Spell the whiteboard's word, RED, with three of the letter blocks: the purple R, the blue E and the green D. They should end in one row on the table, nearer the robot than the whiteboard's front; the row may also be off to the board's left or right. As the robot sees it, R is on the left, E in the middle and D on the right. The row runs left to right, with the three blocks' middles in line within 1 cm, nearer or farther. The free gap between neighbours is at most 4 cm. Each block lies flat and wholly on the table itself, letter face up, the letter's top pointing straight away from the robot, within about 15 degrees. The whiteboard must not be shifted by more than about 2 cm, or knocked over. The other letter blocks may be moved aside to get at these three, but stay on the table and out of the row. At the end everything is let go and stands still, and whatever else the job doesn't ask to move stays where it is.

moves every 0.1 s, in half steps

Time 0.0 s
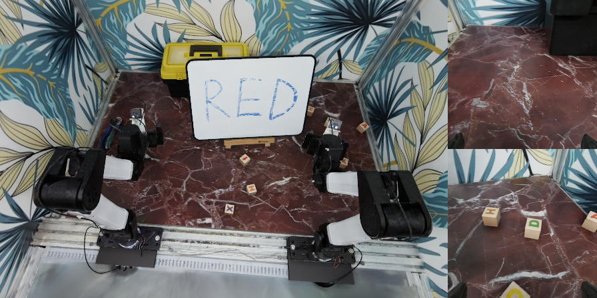C561 R596690367534539586594494465093 L431692379495539592600502504094

R521502521488500505491
R541506541477502510491
R556504562471502514486
R553510569467500516491
R531526544467496514495
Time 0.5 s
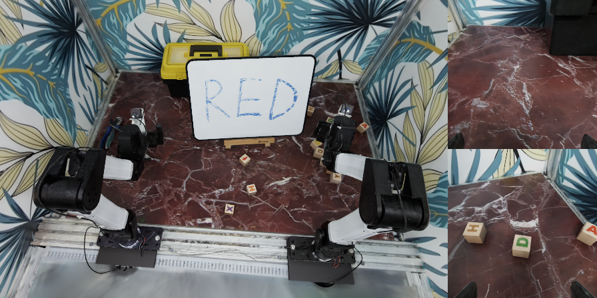C561 R606687378535549580593495463077 L431692379495539592600502504094

R521534537463496517490
R519534537461498519491
R521526547459500519490
R519522543457502521494
R510526529455504523500
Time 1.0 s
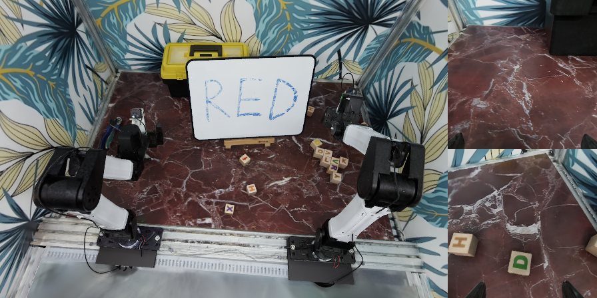C561 R611689390529567568593496464062 L431692379495539592600502504094

R503532518453506523500
R501538508453508523500
R500538500454510525500
R502538496454512525500
R501538492454514525500
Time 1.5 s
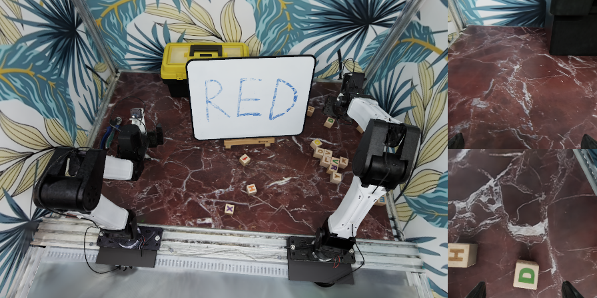C561 R612692397523584550592498461062 L431692379495539592600502504094

R499538486455516523500
R497540478459516521500
R496538474463514519500
R496534474467514518500
R498530476469516516500
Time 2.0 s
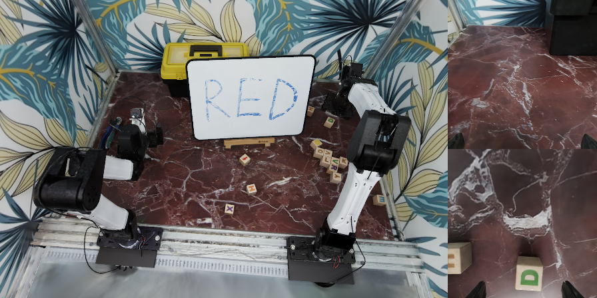C561 R613696398517593532589499455062 L431692379495539592600502504094

R499530478471518516500
R497524478477514512500
R496518476483510509500
R496512476488506507500
R499508486492506505500
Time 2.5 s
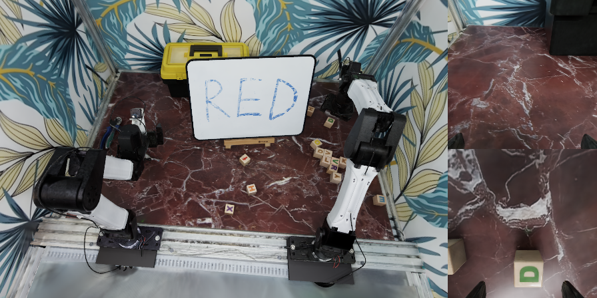C561 R612699396514596522587499451062 L431692379495539592600502504094

R501506490494504504500
R501506492494504502500
R502504494
R502506496
R502504498
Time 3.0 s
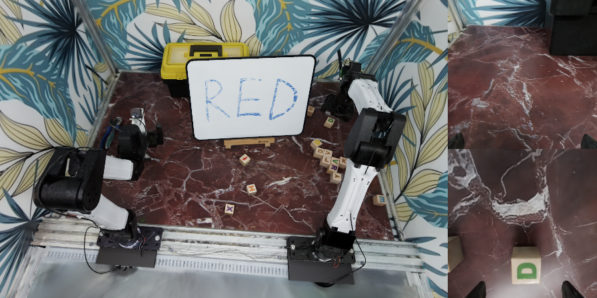C561 R612699395513597520586499449062 L431692379495539592600502504094

hold
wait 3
R502510502
R504520504
R504530504
R504538502
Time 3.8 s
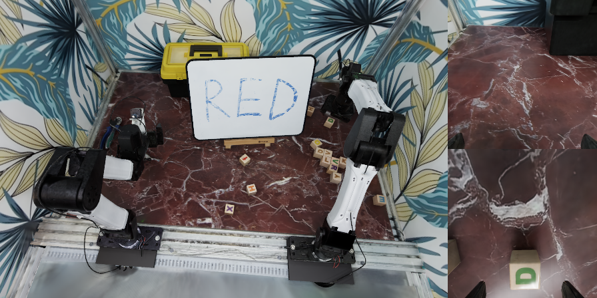C561 R613701396513597520586499449062 L431692379495539592600502504094

R502544500
R500546500
R500544502
R500542502
R500532500502498500460
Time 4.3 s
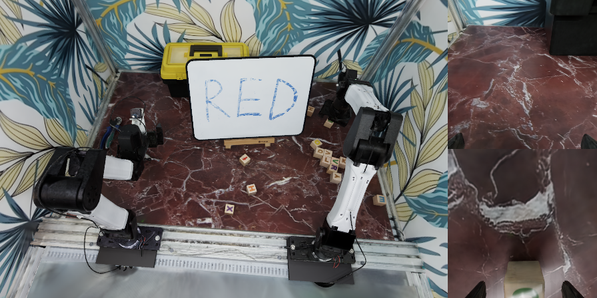C561 R613708395513597519586499449053 L431692379495539592600502504094

R500522500502498500460
R500514500502498500460
R500512500502498500472
R500512498500498500472
R500512498500498500472
R500498498
R500482498
R500456498
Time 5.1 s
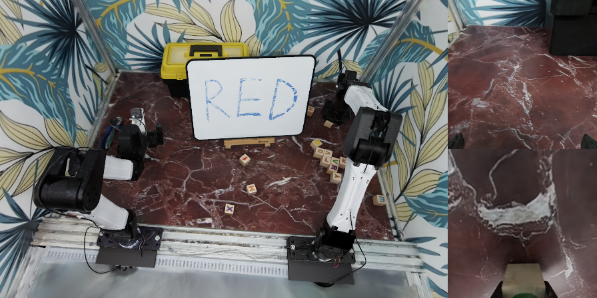C561 R613708395513597520586499448029 L431692379495539592600502504094

R500432498
R500416500
R500412500
R498434494
R497452490
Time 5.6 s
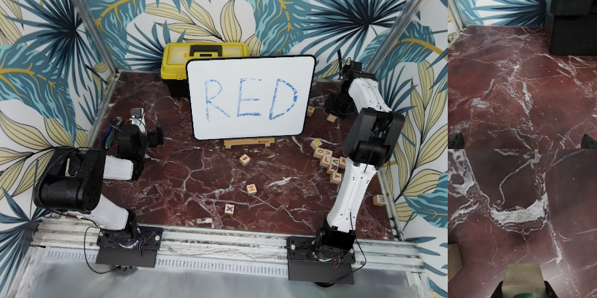C561 R613700397513597519586499448029 L431692379495539592600502504094

R497466488
R498466494
R498466498
R498464500
R500466502
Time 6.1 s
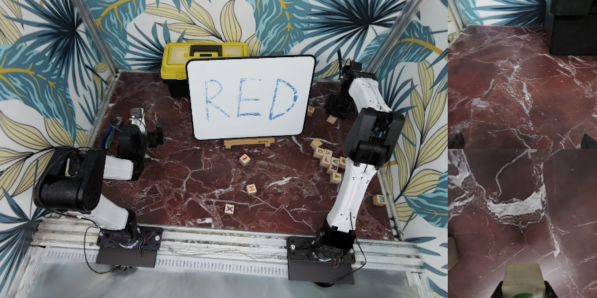C561 R613700395512598517586498448029 L431692379495539592600502504094

R500466504506498498490
R500472504506498500490
R500486502
hold
R500508500
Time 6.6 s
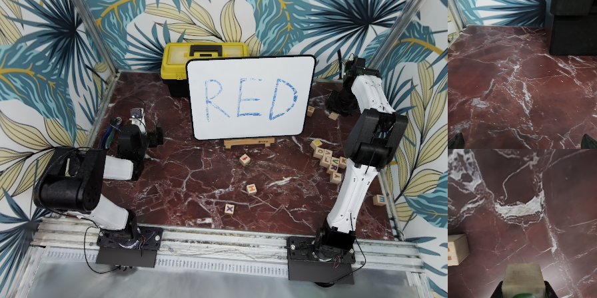C561 R613695396512597520586500449029 L431692379495539592600502504094

R500510498
R500508498
R500508500
R500508498
R500508500
R500508498
R500508500
R500508500
R500508500
R500508500
R500508500
R500508500
R500508500
R488506471498514500490
R474506444496528502490
R476498447498526502490
R477466453508530497490
R473450458514530495490
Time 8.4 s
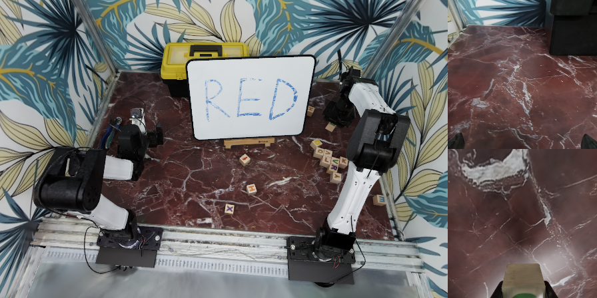C561 R609700384511599512580499439029 L431692379495539592600502504094

R464456436510532495490
R473462454510528495490
R477470453510528493490
R476474447508532493490
R469476430506534494490
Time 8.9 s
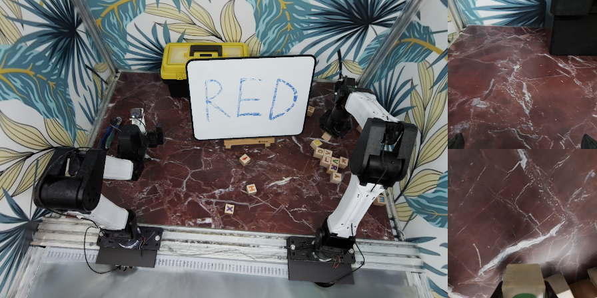C561 R603698373513599511571499429029 L431692379495539592600502504094

R475472450508528493490
R477472449508528493490
R476476443508532493490
R471480424506534494490
R476478441506528494490
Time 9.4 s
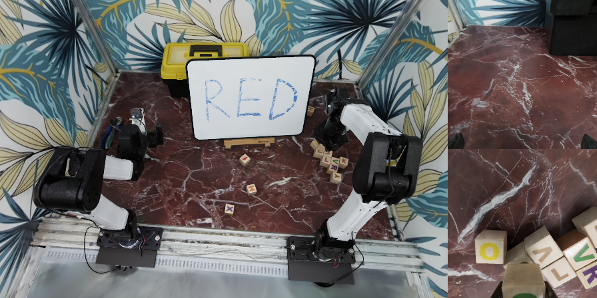C561 R595697358514599508558498418029 L431692379495539592600502504094

R478478443506530494490
R478482437503532492490
R470486418501536492490
R480484439501528492490
R482482437501534492490
